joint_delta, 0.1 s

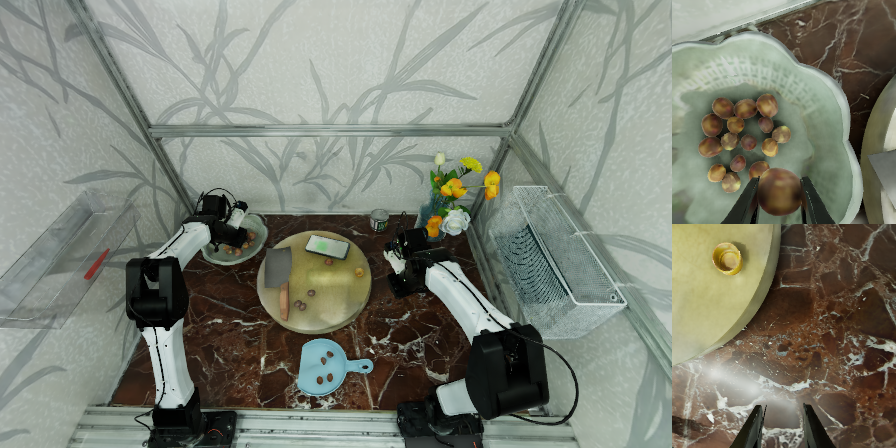R joints 9 83 62 -51 -4 -10, 305 -242 135, 30 12 -95, 35 -94 -1, 31. L joints -1 125 102 -34 7 19, 545 264 100, 52 -16 -84, -38 -93 -5, 29. Camera -112 -62 888, 67 -1 -75, -3 -100 -2

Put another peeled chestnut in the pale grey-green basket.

R500500500500500500499 L501505485520508502496
